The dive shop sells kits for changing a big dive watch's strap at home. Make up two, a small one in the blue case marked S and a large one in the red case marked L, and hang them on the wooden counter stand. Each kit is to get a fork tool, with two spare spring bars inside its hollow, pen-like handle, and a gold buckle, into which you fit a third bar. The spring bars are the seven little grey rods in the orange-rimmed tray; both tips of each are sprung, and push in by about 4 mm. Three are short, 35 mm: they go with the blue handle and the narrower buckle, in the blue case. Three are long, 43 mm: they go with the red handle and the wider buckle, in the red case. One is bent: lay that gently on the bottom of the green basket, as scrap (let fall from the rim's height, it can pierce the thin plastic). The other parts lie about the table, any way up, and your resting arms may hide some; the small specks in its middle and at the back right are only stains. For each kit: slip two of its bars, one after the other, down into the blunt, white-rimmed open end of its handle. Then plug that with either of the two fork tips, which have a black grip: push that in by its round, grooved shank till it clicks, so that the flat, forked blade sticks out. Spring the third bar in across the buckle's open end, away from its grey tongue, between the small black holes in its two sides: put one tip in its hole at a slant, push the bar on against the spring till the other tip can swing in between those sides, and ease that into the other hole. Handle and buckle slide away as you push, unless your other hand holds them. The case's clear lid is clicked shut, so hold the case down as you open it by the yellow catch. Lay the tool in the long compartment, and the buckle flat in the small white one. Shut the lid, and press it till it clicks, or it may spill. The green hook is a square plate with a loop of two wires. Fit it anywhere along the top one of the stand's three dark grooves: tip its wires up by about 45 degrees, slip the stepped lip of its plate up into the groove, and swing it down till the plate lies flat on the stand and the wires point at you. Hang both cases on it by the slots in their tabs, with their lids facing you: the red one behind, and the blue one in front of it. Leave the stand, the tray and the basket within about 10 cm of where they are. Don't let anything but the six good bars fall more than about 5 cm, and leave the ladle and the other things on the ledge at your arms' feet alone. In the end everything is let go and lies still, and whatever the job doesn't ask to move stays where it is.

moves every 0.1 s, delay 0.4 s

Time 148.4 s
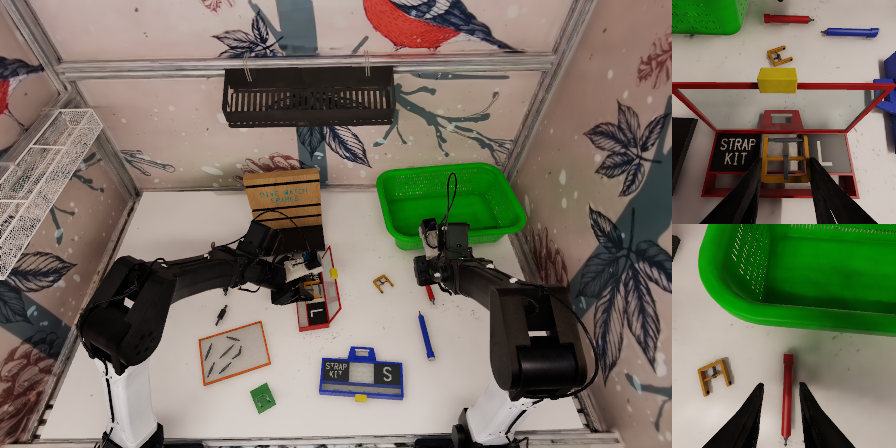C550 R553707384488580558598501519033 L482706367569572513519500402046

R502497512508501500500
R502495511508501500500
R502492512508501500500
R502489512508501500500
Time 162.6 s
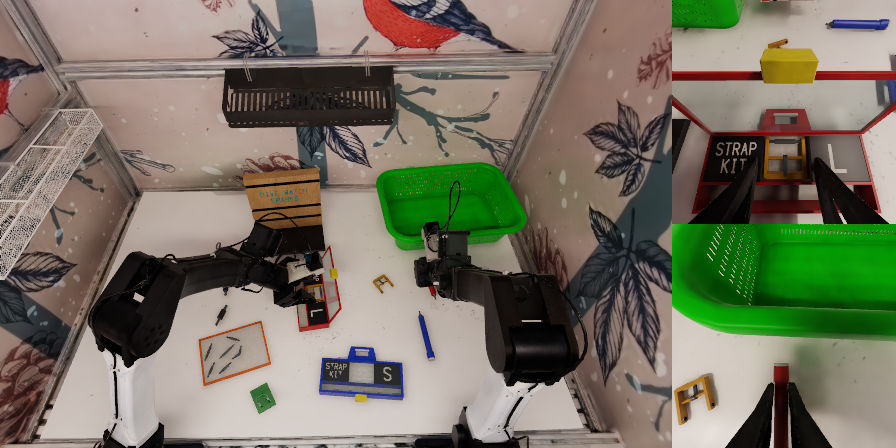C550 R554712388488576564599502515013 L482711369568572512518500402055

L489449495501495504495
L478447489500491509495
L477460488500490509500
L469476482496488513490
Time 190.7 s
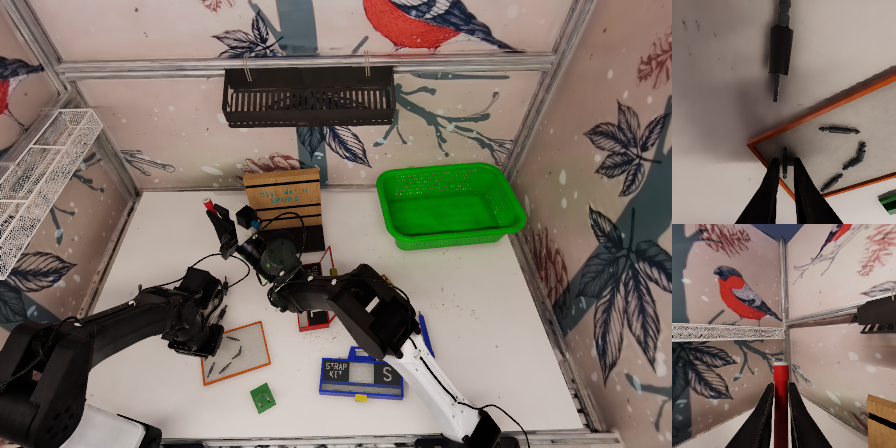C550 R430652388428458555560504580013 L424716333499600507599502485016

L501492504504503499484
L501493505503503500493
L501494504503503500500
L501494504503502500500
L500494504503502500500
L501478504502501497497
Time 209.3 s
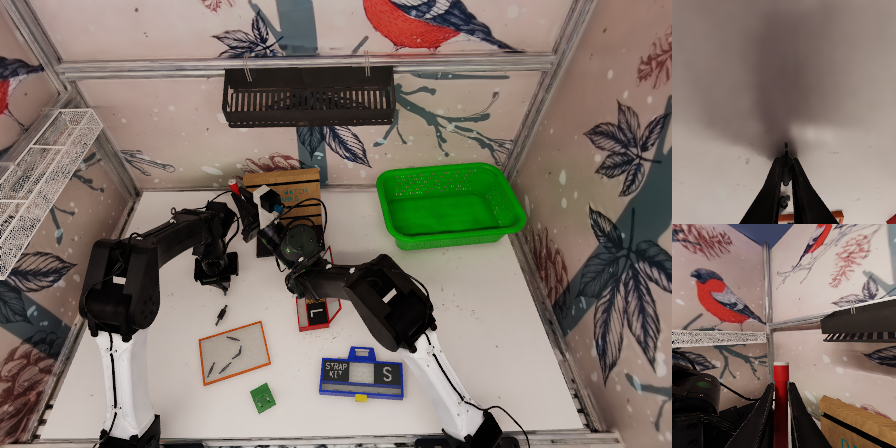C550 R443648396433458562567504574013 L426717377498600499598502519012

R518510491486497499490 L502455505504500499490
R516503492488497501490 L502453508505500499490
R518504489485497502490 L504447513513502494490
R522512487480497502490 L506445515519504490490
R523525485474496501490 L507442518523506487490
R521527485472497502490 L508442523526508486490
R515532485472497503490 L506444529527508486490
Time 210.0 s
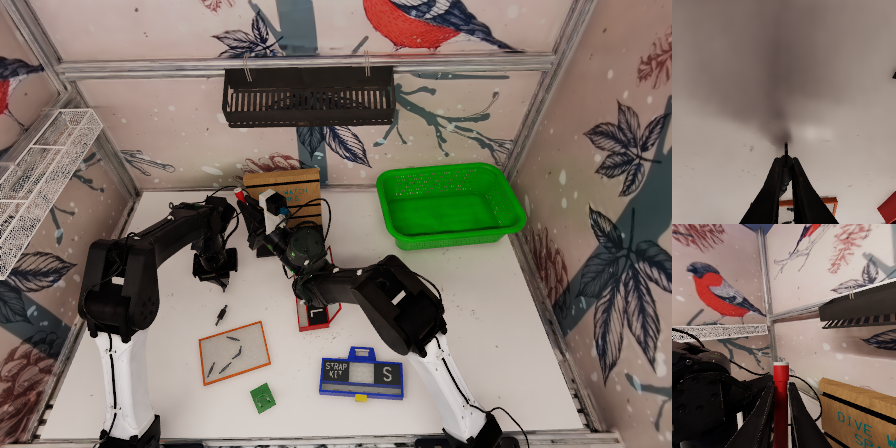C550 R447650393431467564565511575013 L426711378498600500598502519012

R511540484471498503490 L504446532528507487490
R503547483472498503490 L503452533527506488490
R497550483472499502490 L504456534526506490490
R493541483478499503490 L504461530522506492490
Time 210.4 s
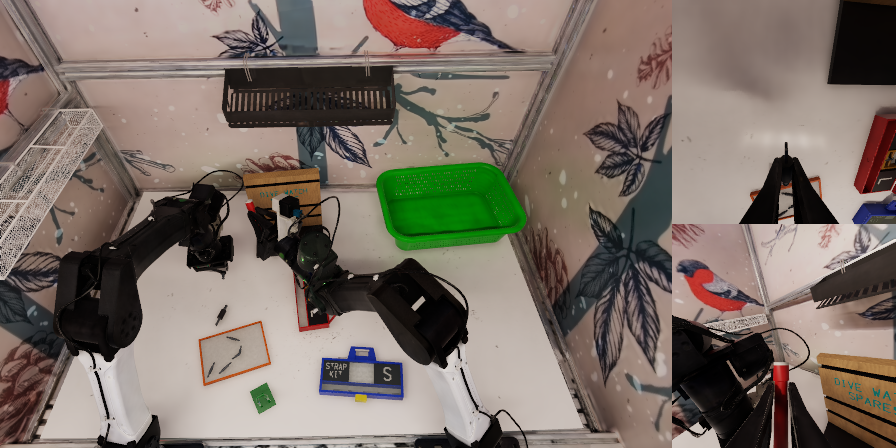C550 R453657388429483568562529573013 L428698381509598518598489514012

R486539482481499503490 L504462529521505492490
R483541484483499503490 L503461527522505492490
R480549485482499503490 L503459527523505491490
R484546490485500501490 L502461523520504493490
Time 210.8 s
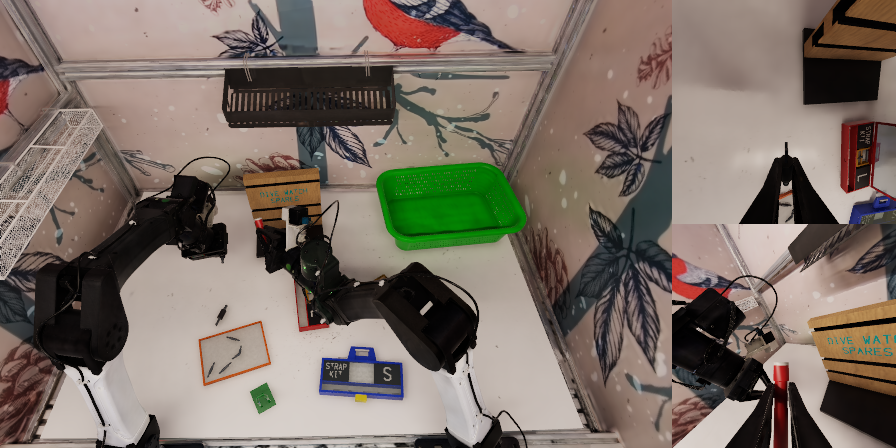C550 R454670384429499570562547563013 L429691387517593534597479508012

R480545493488500501490 L504458521522505493490
R475536496492500503490 L506457519523505493490
R470533496494500505490 L506455517524505492490
R475528495495499504490 L505455518522505493490
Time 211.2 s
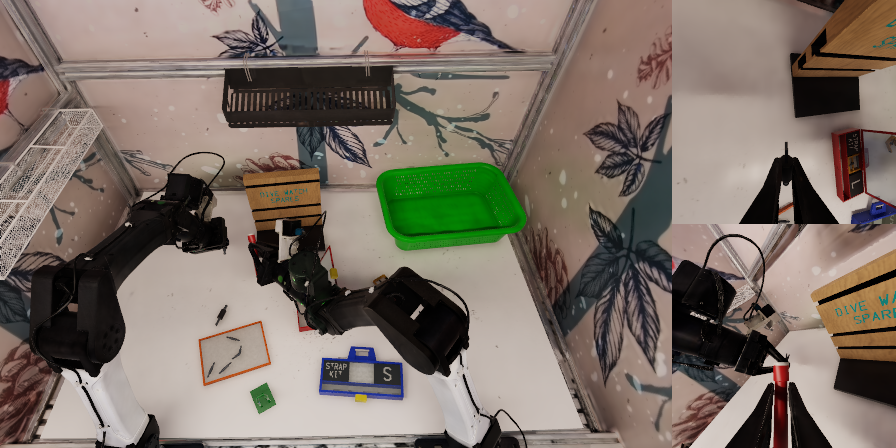C550 R448680379428508569559557557013 L429688392523588542596473504012

R477517499500499506490 L504461514519504495490
R479505505504499508490 L503467510516503496490
R479499509507498509490 L502472505514503497490
R482500505507498508490 L502472505513503497490
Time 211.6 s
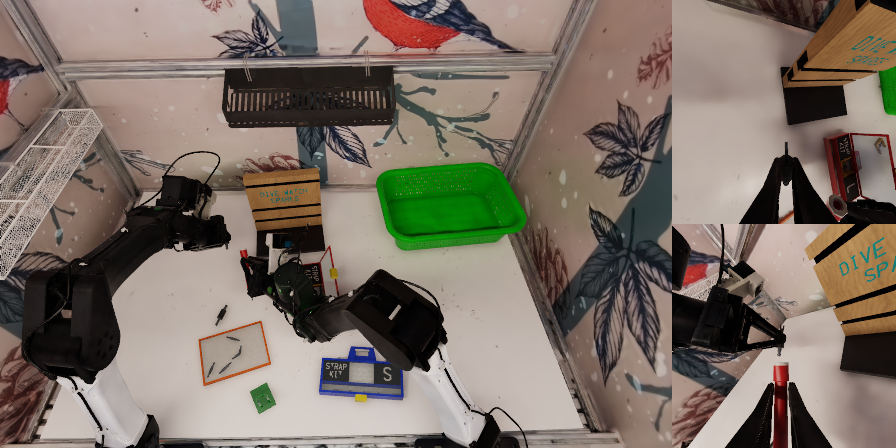C550 R441691378427513568559561552013 L431686393528582550595468499012

R484501502506497507490 L503470507514503497490
R488501499505497505490 L503468509514503497490
R492501497504497504490 L503469507513502497490
R494501495503498502490 L503471506513502498490
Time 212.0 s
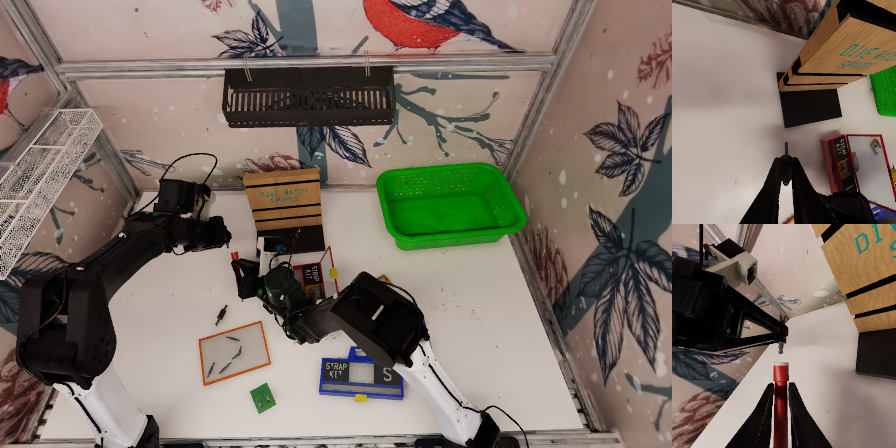C550 R436692381427506568556563555013 L431686392529580552594467498012

R495502495502498502490 L503473504512502498490
R495504495 L503474503512502498490
R495504495 L502474505512502498490
R496505495 L502472507512502498490
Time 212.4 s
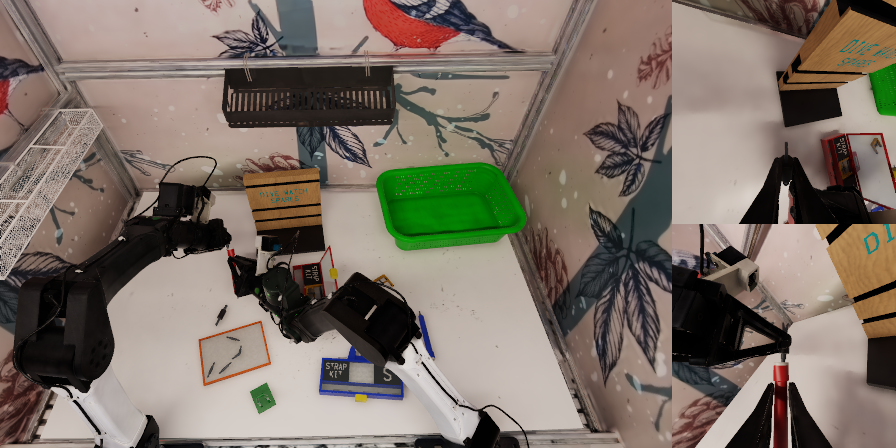C550 R434691382427501568553563556013 L431687391529579553594467497012

R497503496 L502470509512502497490
R498501498 L502469510512502497490
L503469510512502497490
L503469510512502497490
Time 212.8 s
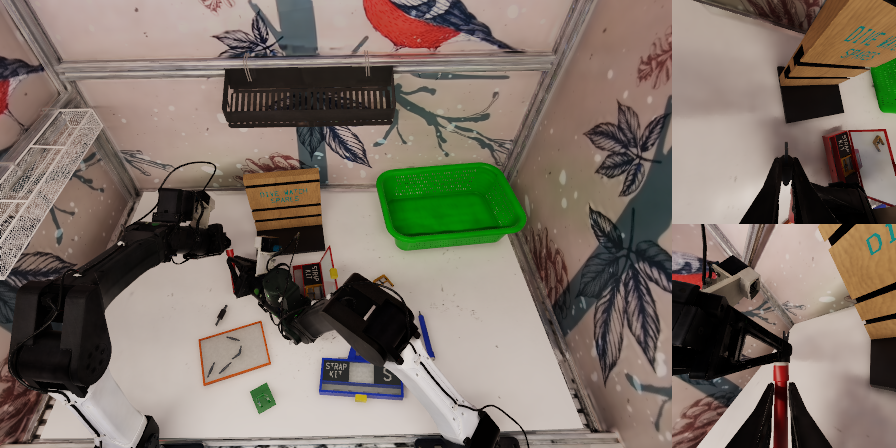C550 R433692381426500567552563557013 L431688389529579553594467498012

L503469510512502497490
R500502500 L503472509510502498490
R500507500 L503479507508502498490
R501512500497500496490 L504487505505502498490
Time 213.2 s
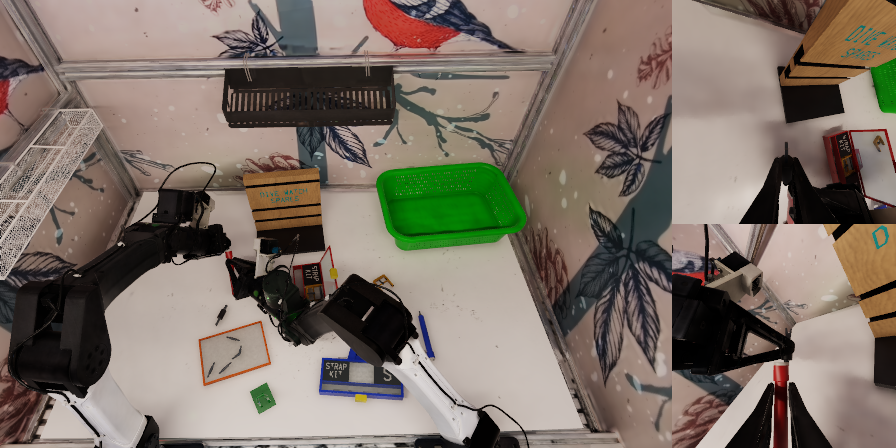C550 R433691381425499567551563558013 L431688390529579554594467497012

R501513500497500496490 L503490504504502499490
R501513500497500496490 L503493502
R502507500
R502501500 L498504501
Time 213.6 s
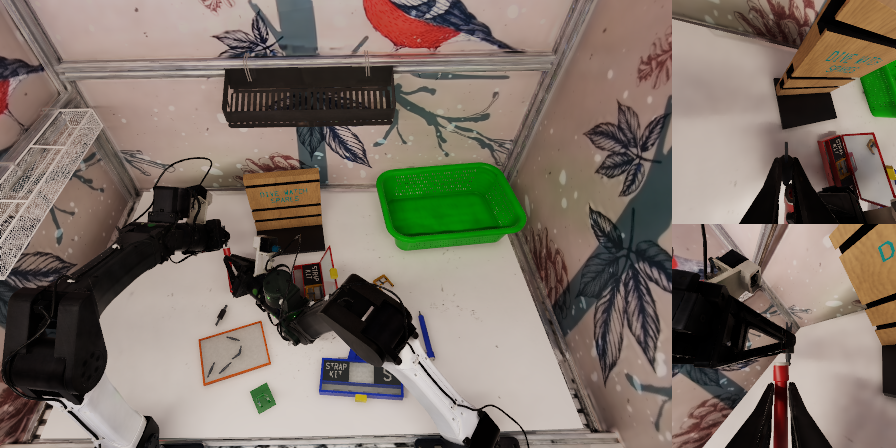C550 R432688381425495566549563560013 L431683391531574559594466494012

R502498500 L497505500
R502498500 L497505500
R502497500 L497505500
R501496500 L498505500
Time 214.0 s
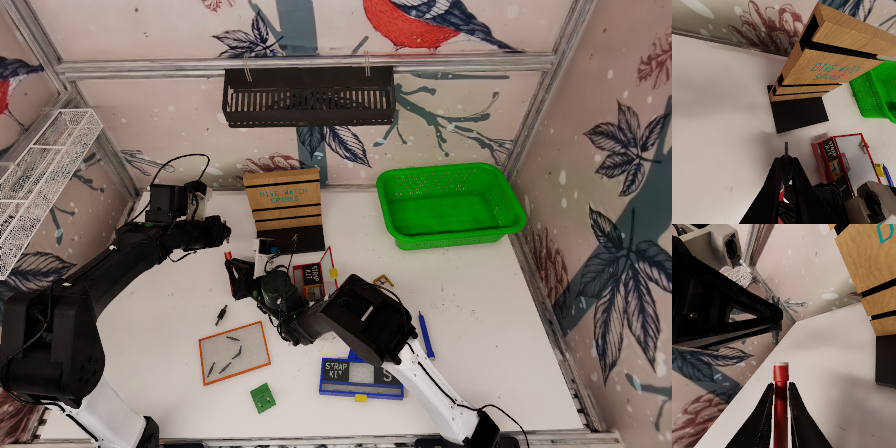C550 R432692381425500566552563558013 L433679392533571561593464491012

R501496501 L498505500
R501495501 L498505500
R501495501 L498504500
R501496501 L499504500
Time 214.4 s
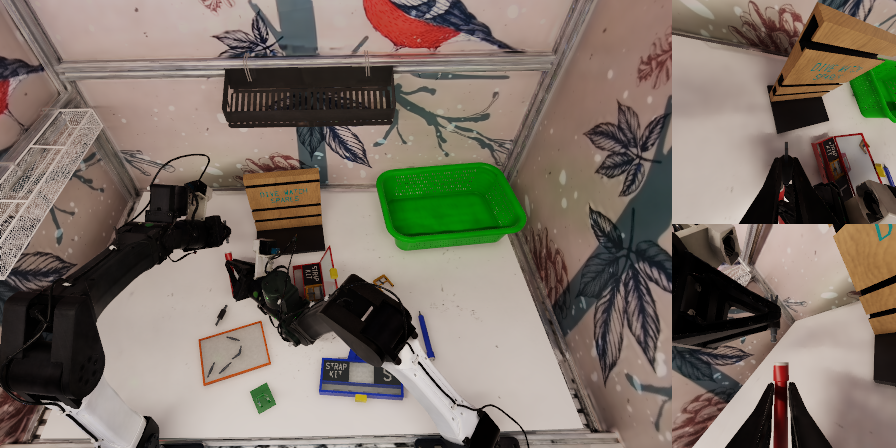C550 R433693380425501566552563558013 L432679392533572562593465491012

R501497501 L500504500
R501498501 L501503501
L500503500
hold
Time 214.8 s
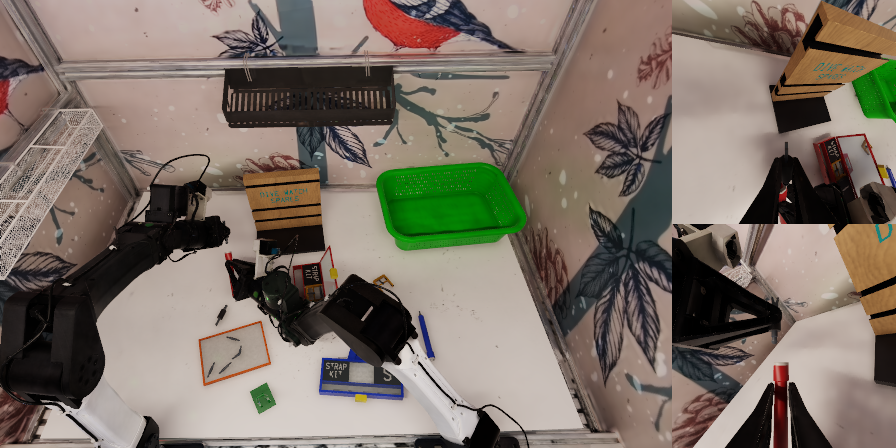C550 R433692380425500566551563558013 L432680392532572561594466492012

hold
hold
L500503499500500498490
L499505498499501497490
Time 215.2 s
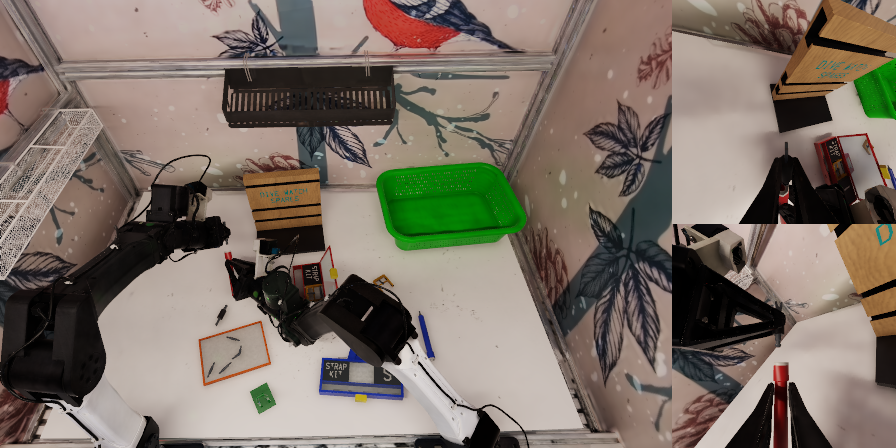C550 R433692380425499566551563559013 L432681392532573561594466492012

L500508496499501496490
L499511495499502495490
L499511495499501496490
L500512494499501497490
L502510493
L502510492
L502510491
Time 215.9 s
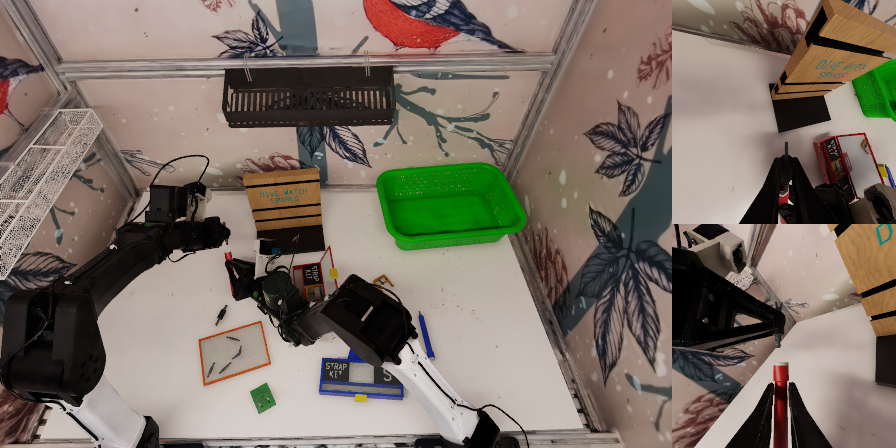C550 R433692380425499566551563559013 L432682391534572560593464492012

L502506493
L502502494
L502500495
L502499495
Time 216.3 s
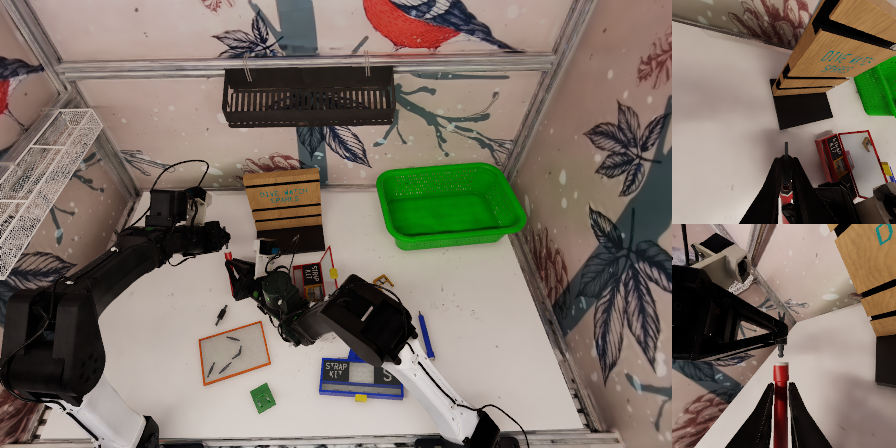C550 R433692380425499566551563559013 L431684390534573559593463492012

L502499495
L502500495
L502499495
L502499495
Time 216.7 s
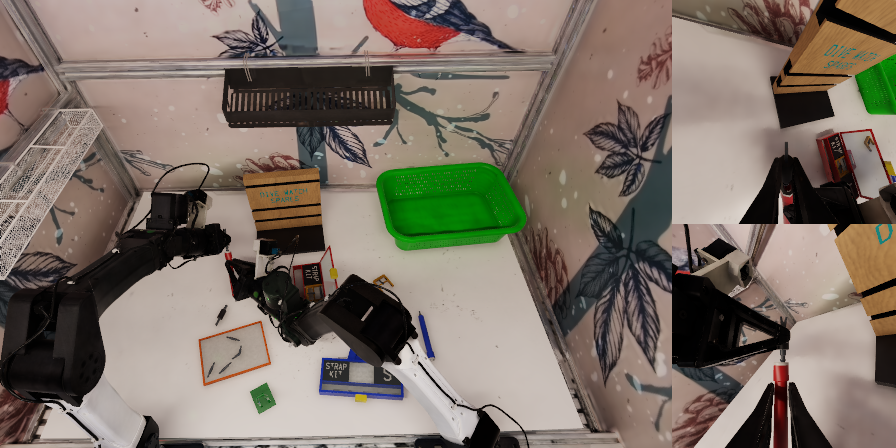C550 R433692380425500566551563558013 L431685390534573559593463492012

L502499495
L501500496
L500500498
hold
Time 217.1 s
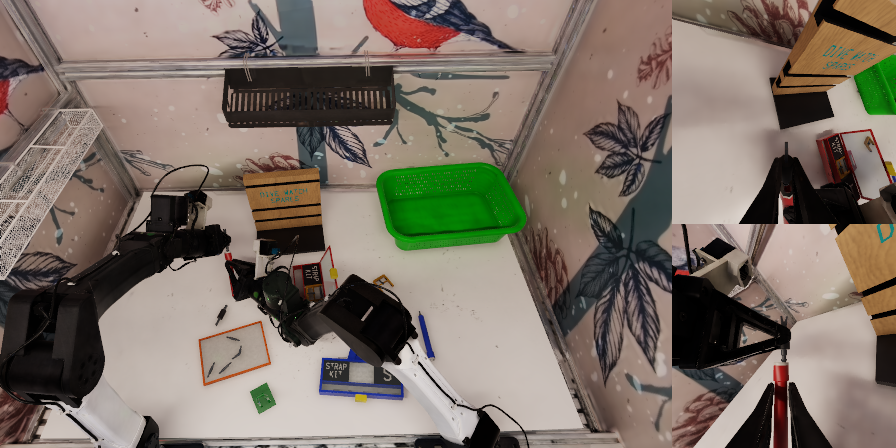C550 R432692380425500566551563559013 L432685390535572560592463491012

hold
hold
hold
hold
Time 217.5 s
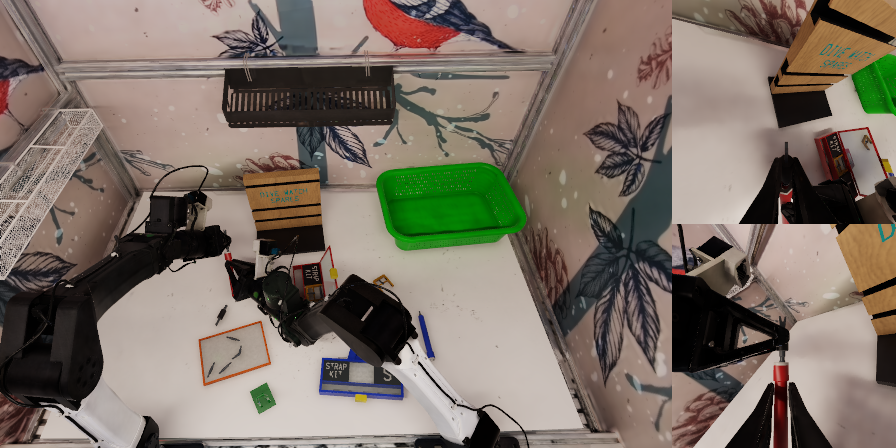C550 R432692380425500566551563559013 L432685389535571560592462491012

hold
hold
hold
hold
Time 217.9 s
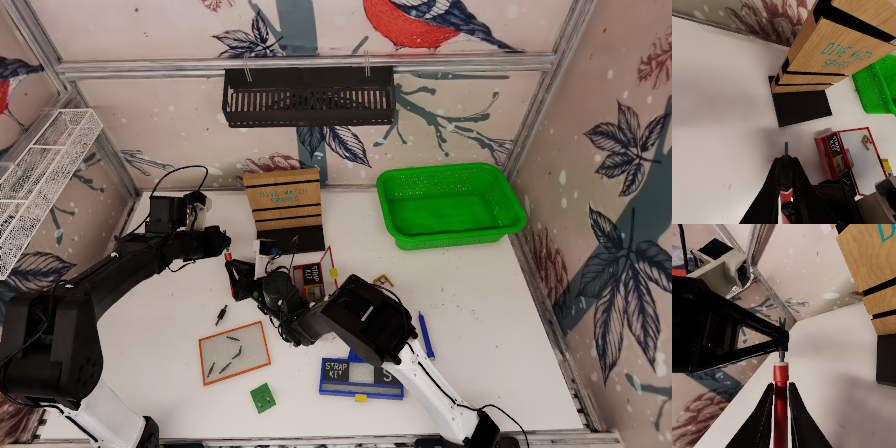C550 R432692380425500566551563559013 L432685389535572560592462491012

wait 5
L501498501
L500498502
L500498502
L500500500
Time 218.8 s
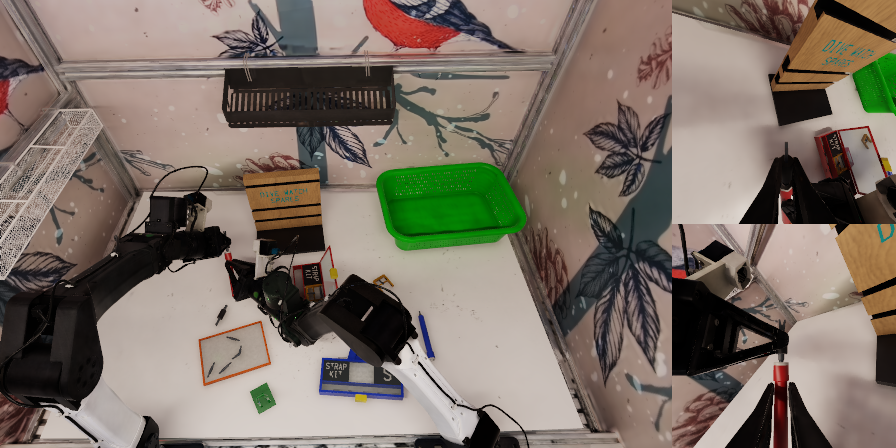C550 R432692380425500566551563559013 L432686388536573559592462492012

L501502497
L501504495
L501505493
L500506493501498500490
L500508491
L501510489
L502512487
